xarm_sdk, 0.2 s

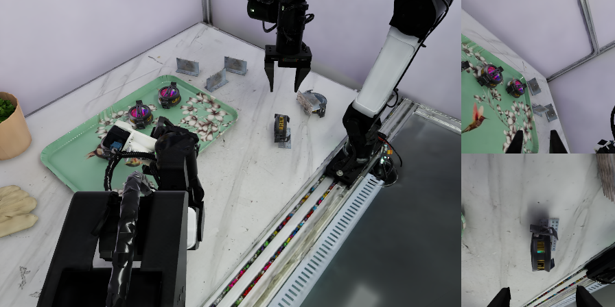R 209 -270 132, -14 16 -98, -81 -59 1, 53. L 286 48 180, 87 -48 -8, -22 -54 81, 17. Camera -127 331 648, 43 -51 -75, -76 -65 1
right.set_servo_cartesian([209.1, -269.8, 131.7, 179.3, 12.3, -53.9])
right.set_gripper_position(494)
left.set_servo_cartesian([286.2, 47.5, 179.6, 95.9, -35.2, 57.5])
left.set_gripper_position(161)

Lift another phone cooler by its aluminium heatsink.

right.set_servo_cartesian([196.1, -253.9, 127.3, 180.5, 14.2, -55.6])
left.set_servo_cartesian([286.4, 47.7, 179.6, 95.9, -35.2, 57.5])
left.set_gripper_position(164)
